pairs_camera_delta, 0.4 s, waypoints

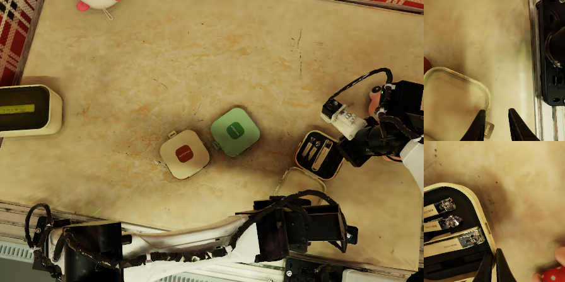R 324 9 706, -7 9 99, 75 -65 11, 4. L 200 184 641, 48 24 85, -16 97 -18, 25. Camera 750, 0 -18 -98

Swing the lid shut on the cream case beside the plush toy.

R: position x=-26 y=-13 z=+5 rotation rx=+1.1 ry=-6.9 rz=-21.2 grip=-4 | L: position x=+0 y=+0 z=+0 rotation rx=+0.0 ry=-0.1 rz=-0.1 grip=+1
